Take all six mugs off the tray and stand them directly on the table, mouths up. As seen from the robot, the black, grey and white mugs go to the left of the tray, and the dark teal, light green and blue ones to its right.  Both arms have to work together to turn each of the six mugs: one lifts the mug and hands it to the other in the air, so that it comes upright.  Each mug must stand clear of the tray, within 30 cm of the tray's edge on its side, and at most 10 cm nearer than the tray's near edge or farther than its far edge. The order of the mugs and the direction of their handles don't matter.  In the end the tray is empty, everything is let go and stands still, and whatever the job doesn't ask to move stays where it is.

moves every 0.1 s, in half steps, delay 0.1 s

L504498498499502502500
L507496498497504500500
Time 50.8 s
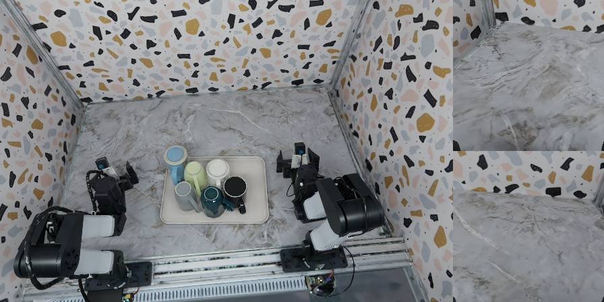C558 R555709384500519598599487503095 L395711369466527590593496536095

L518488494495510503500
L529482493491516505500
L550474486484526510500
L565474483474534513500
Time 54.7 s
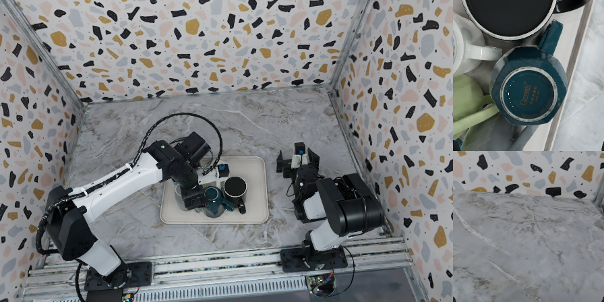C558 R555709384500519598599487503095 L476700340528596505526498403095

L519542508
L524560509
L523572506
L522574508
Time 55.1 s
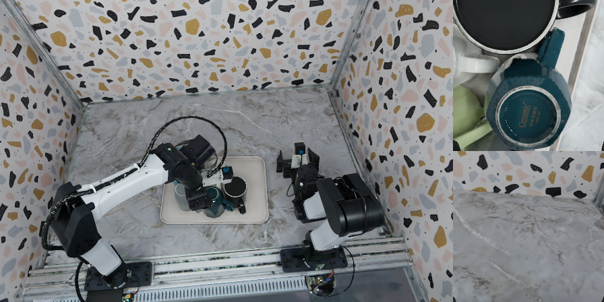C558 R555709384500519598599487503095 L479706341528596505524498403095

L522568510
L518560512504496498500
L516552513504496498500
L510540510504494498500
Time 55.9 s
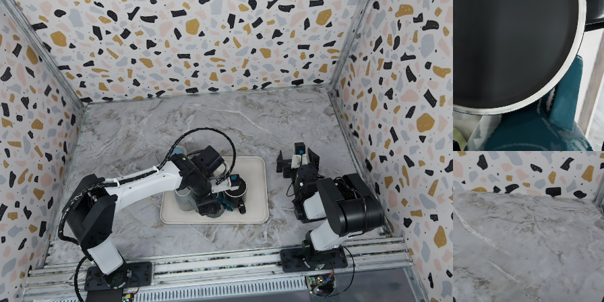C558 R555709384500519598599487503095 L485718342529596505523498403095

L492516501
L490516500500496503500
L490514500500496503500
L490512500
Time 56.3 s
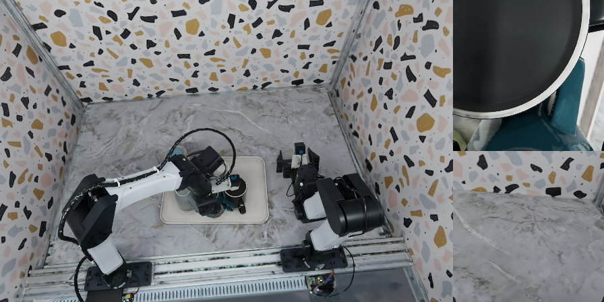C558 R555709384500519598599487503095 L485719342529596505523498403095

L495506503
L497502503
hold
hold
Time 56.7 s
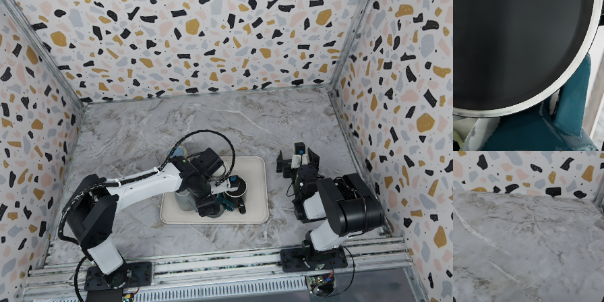C558 R555709384500519598599487503095 L484720342528596506525499403095

hold
hold
R500500500500500500460 L498498499499500502460
R500500500500500500460 L498498499499500502460
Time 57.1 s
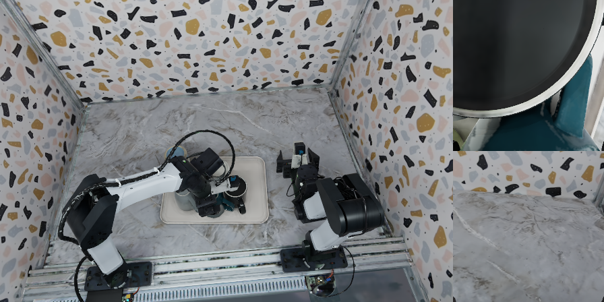C558 R555709384500519598599487503095 L484720342528596506525499403095

R500500500500500500478 L498498499500500500460
L498498499500500500460
R498498499499500502500 L500494497500500500460
R496498499497498503500 L501490496
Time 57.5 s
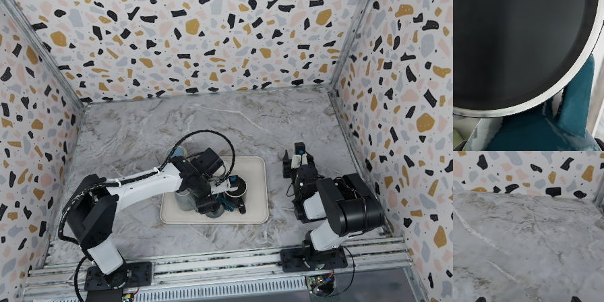C558 R555709384500519598599487503056 L484720342528596506525499403077

R490494497495496509500 L499474492
R483490496493494512500 L500458487
R472488493488488521500 L503428484
R462488493480484528500 L507398482
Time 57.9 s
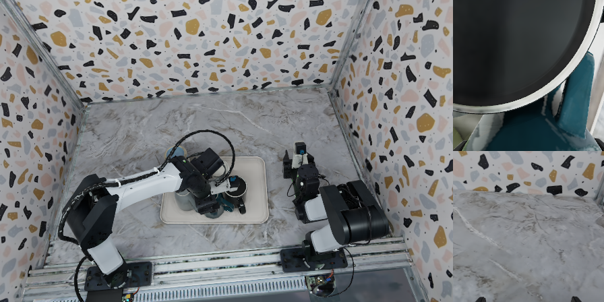C558 R555708383499521598599490504056 L483720341526597505525498403077

R445486489473478537500 L512362489503500493490
R436490484466474542500 L512338492506498489490
R425496478458470548500 L504338498501494486490
R420504471450466552500 L494350495494490482490
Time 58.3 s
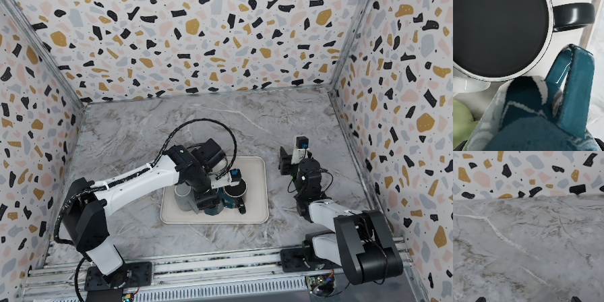C558 R550702383488523596599504512056 L484707340525597504526498403077

R416500468446464557500 L484376500483484473490
R411492464447462560500 L479392506475478467490
R408486461448462561500 L477414515468470454490
R406480460450462562500 L482422519463464441490
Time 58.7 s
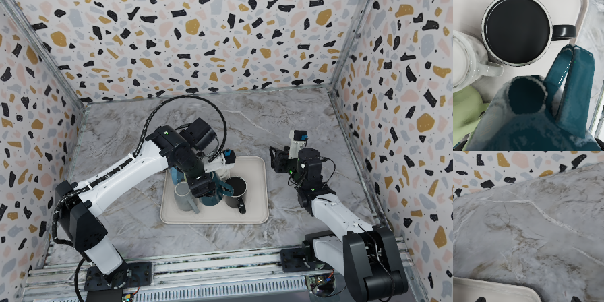C558 R539699380465536587592532524056 L482691342532595502533491406077

R406472460451460563500 L488432524460460432490
R408464461453460565500 L493440525458460425490
R407462463453460565500 L502442530460460419490
R408456461454460563500 L506436533461460414490
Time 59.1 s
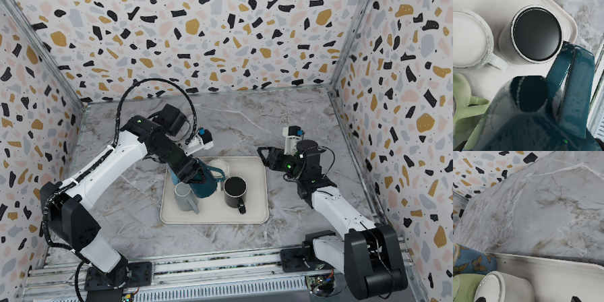C558 R525696376437538568570566527056 L474687349555583493553459425077

R407450463456460564500 L509428536465458413490
R407440466460462565500 L509418540466458411490
R411434469464464564500 L507414542470460414490
R416428473468464562500 L508408545474462415490
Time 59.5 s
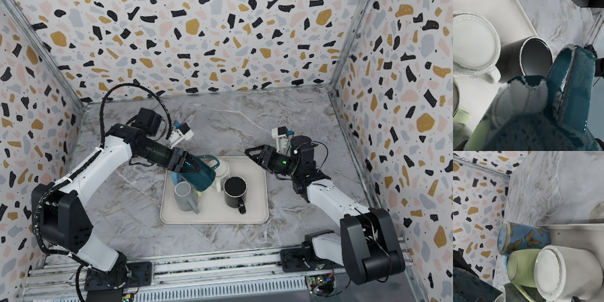C558 R512694370417531547543589517056 L470687355579561497554428456077

R428428478475468557500 L503408544479466418490
R437430480478472552500 L502404542483470422490
R448436481485476544500 L499400543488474429490
R458444482488480537500 L496398540493476432490
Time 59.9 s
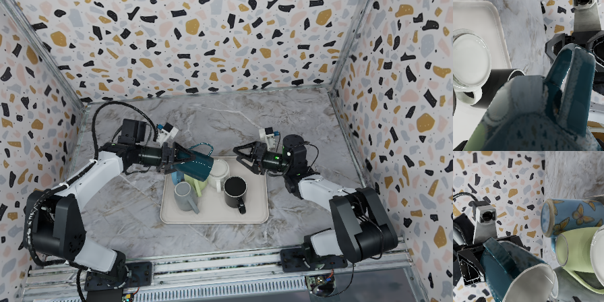C558 R501688368406514531516599505056 L467687362592537511538408488077

R470456486491486526500 L495398535499480440490
R480466489495490519500 L492398529503484446490
R488476493497492513500 L494398523511488455490
R494486495501494508500 L492402519516490461490
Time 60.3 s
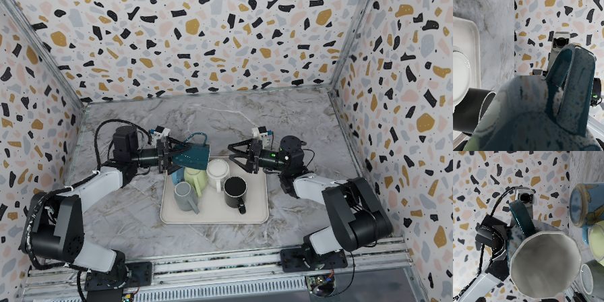C558 R497683366403503525504600500056 L466685367595518525516402509077

R494492495501496506500 L496416512518496471490
R495494496 L497430507519498477490
R495496496 L498442506520500485490
R497500497 L497452503522500489490
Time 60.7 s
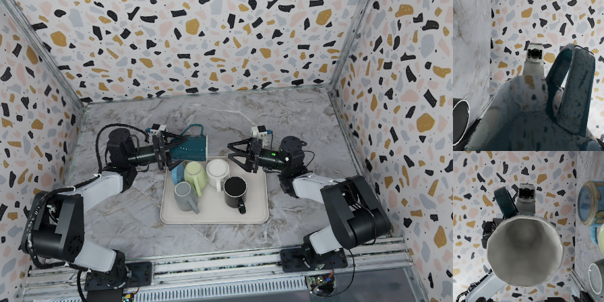C558 R497682366403501524501600500056 L465679369595507529504401512077

R497502497 L497456500523500493490
L497460500524502496490
L497462500524502496490
L499464502523502498490
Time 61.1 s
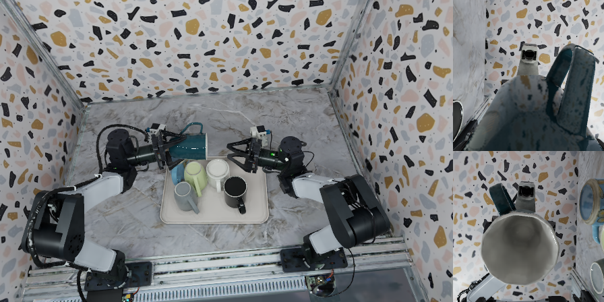C558 R496681366403500523500600501056 L465678370595505530501401513077

L500468500521502496490
L501474498517502498490
L500478500511500499490
L502486501507500501490
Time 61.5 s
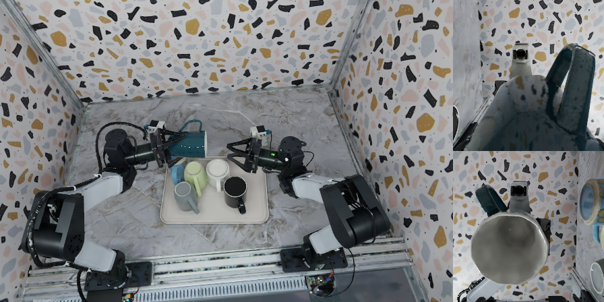C558 R496681365403500523500600501056 L465675370596502529500400506077

L502490501
L502490501
L500492500
L500494500
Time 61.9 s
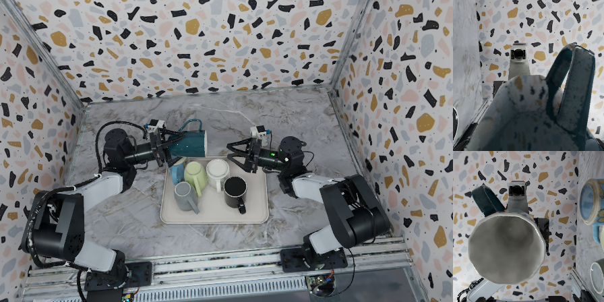C558 R496681365403500523500600501056 L465674370596501529500400504077

L500496500
hold
hold
hold
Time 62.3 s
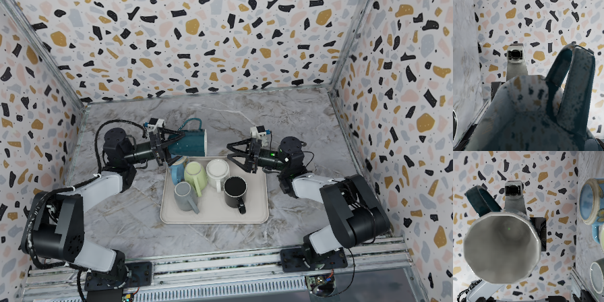C558 R496682365403500523500600500056 L465673370596500529500400502077

hold
hold
hold
hold
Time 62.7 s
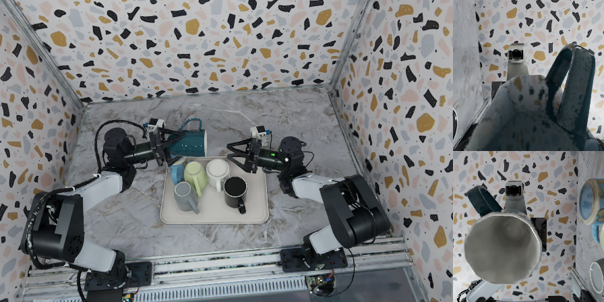C558 R496682365403500523500600500056 L465673370596501529500400502077

hold
R493502502
R486502504
R467502506
R453498513
R437490524506504502500
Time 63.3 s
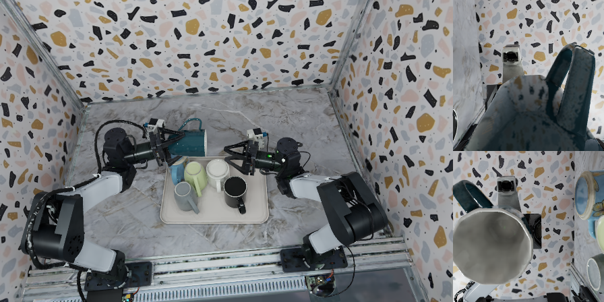C558 R493685364402502520502600497056 L465673370596501529500400503077

R428480535510508503500
R430476539513510506500
R433474538513510506500
R445474536513510506500
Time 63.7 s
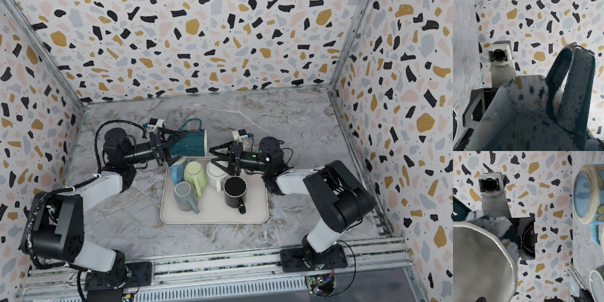C558 R481687365402504518503600496056 L465673370596501529500400503077

R454472535512510504500
R469472529511510506500
R479474526511508506500
R490478522509506505500
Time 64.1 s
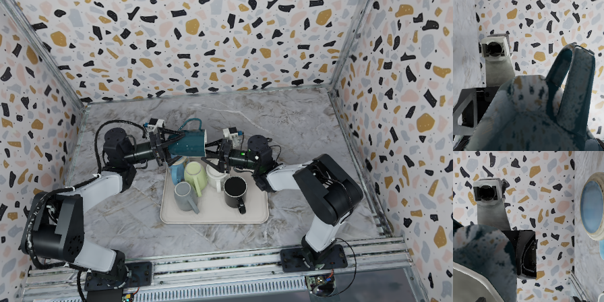C558 R474687368402504520503600497056 L465673370596501529500400503077

R492474519509506505500
R495470516511504506500
R495470516511504506500
R496470515511504506500
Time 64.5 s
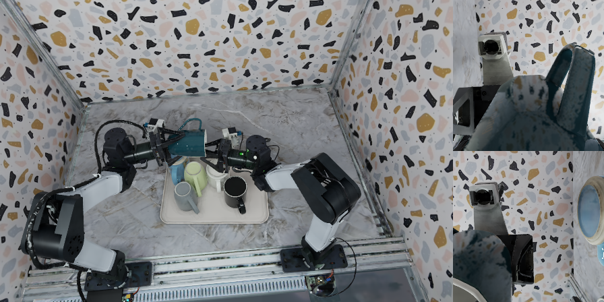C558 R474688368402504521504600497056 L465673370596501529500400503077

R496470515511504506500
R496476512508504506500
R499484507505502504500
R499494504
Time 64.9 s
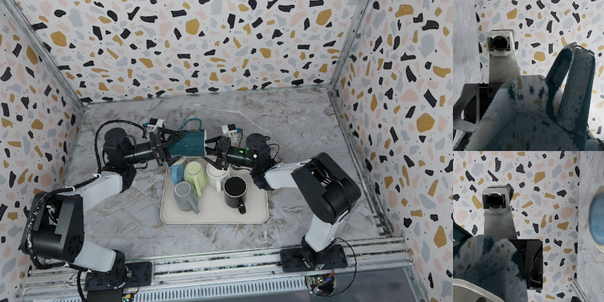C558 R473685370403502522502600500056 L465673370596501529500400503077

hold
hold
hold
hold
R500500500500500500460
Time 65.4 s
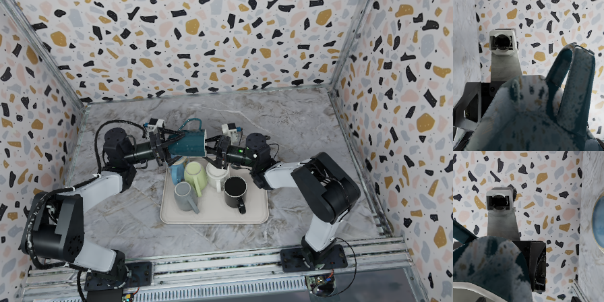C558 R473684370403500523501600501056 L465673370596501529500400503077

R501500498500500500460
R503500500500500500463
R503500500500500500484
R503502500500500500493
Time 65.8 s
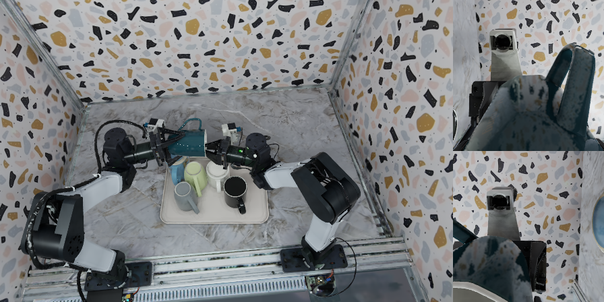C558 R473684370403500523501600502008 L465673370596501529500400502077

R503502500498500499493
R501504498498500499493
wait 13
L500502500498500499519
R501502498 L500502500498500499519
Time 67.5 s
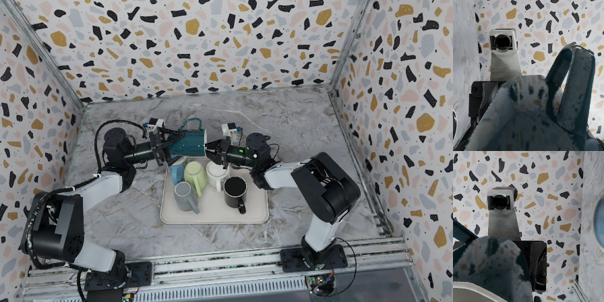C558 R473684370403500523500600502008 L465673370596501529500400502077

R511504499 L494502498498500499517
R520490498 L488502496
R537492496505498497493 L475502493
R554494500506498492493 L462502490
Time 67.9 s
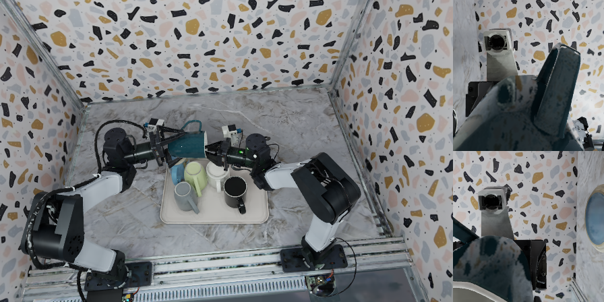C558 R474686369403503522503600499008 L464673369596501529500400503095

R574496511508496483493 L452500487500498503500
R584500514509494476493 L454500481501500506500
R586504518511490468493 L459508477498502509500
R585502520515484463493 L462522477493504512500
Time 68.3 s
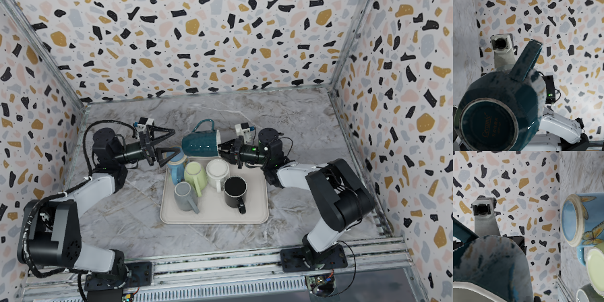C558 R487689373404514524514599497008 L457671369595501532501400499095

R576486520521476461493 L471536485485504519500
R572472525526472462493 L479538488482504522500
R578474525527470457493 L493542489482502529500
R585488522523468452493 L499552489479500535500
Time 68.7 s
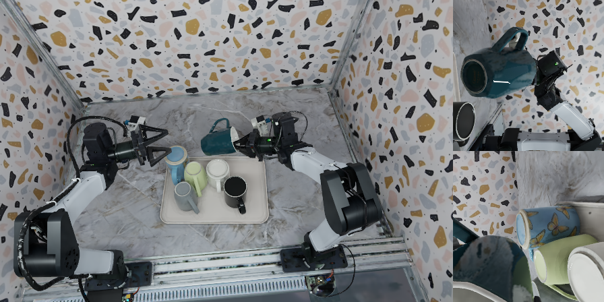C558 R500694379409534523535594498008 L452670369594507534508400497095

R599508527518466443493 L502564491475496544500
R611526531512468435493 L502570491474492551500
R629534535511468426493 L503578493472492560500
R639534538512468422493 L501586493470490566500
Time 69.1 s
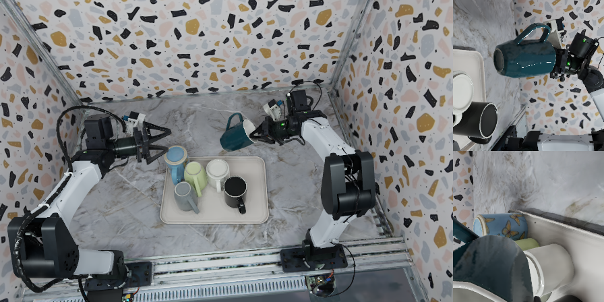C558 R519694389424562519564576513008 L452672370589527537530405499095

R647532541511468416493 L497590497466488573500
R653532547512468412493 L493596497465484578500
R644534547511472416493 L487596497466482580500
R639536548509474422493 L481598495466482583500
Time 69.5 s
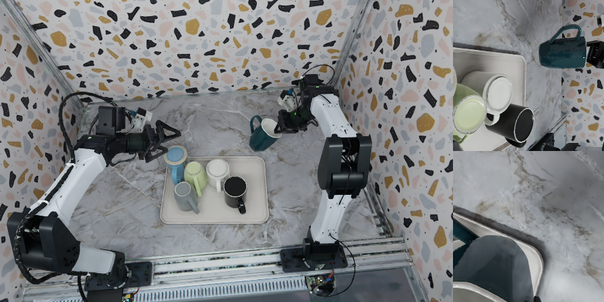C558 R542700399455588516588540526008 L454677372573556539559419506095

R615540542509480435493 L477594497468480584500
R598540541507484447493 L474592497468480584500
R566538533509488464493 L469588493469478586500
R543538532509492476493 L465582492470478584500
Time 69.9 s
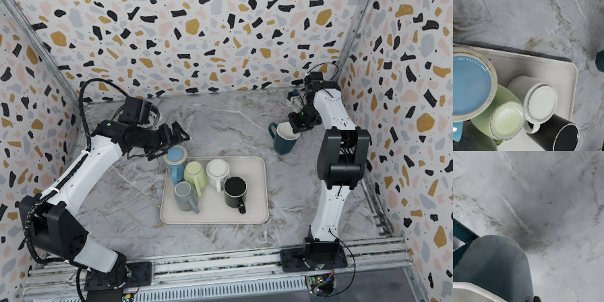C558 R558706404483598514593511535008 L456683374549578539581443514095

R523536526510496488493 L463576488471478577500
R511538519507498495493 L460570486473478571500
R506532515 L459562484477480561500
R502520517 L461554481477482554500
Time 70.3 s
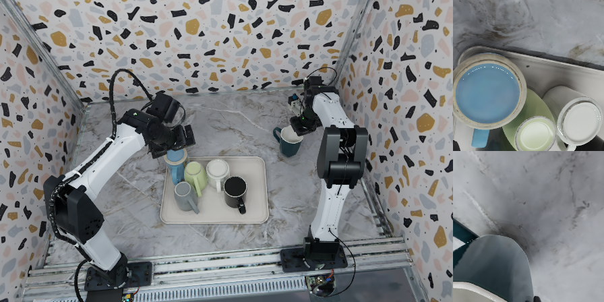C558 R563713405493599516592500539008 L456690377515592536594476523095

R501516518 L465544479479484542500
R502518517 L471538479481488533500
R502516517 L473536476483490525500
R502516517 L476534475484492520500
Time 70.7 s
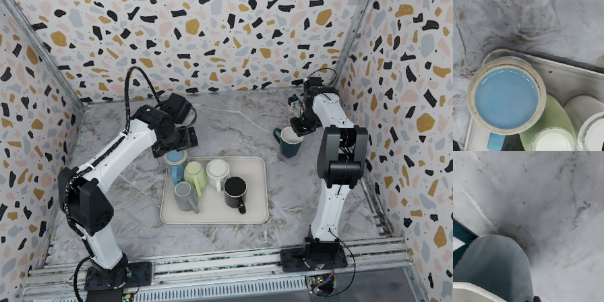C558 R563713405493599516592500540008 L454692377499594534596491528095

R502516517 L479534478485494516500
R499516517 L482534478483494515500
R499516517 L485534477484496513500
R502516517 L488530480486496511500
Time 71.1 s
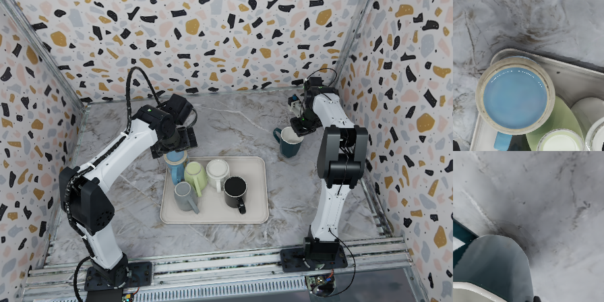C558 R563713405493599516592500540008 L453693377495595532595495530095

R499516517 L491518485491498508500
R500516516 L493510489493498505500
R499516517 L497506495
R502516517 L497504497
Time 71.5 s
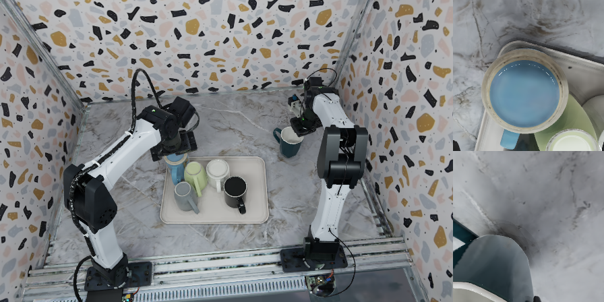C558 R563713405493599516592500540008 L452696375491596528595500531095

R499516517
R499516517
R501516518
R502516517504502501540 L500506503
R499516517504502501540 L499510504
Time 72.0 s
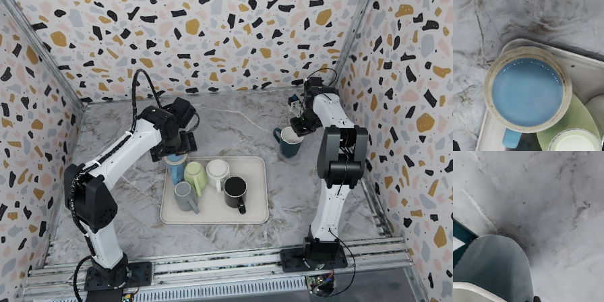C558 R563713405493598516592500540008 L452696374491596527595500531095

R501516514503502503536 L497526510
R501512506499502502509 L491540514
R501500496496502502505 L492552519
R502486491 L491558526
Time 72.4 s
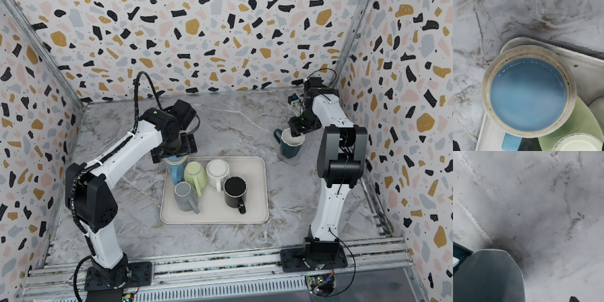C558 R563714408493598519592498540053 L451699374490596526595501531095

R503452487 L493556528
R505424484 L496552527504504498500
R504398485 L500548526505504497500
R505386481 L500548526505504497500
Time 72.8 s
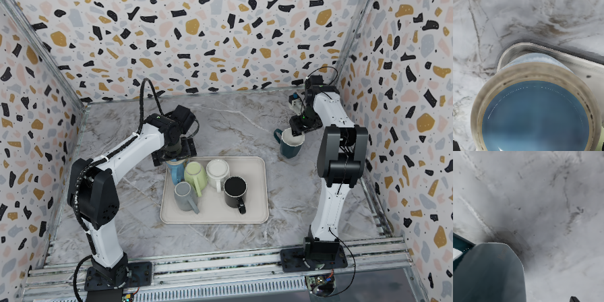C558 R564711407493598518592499539054 L450709377489596525595503532095

R502402476 L498544524504504495500
R500420472 L500540523
R500446472 L501528518
R499458476 L504520514
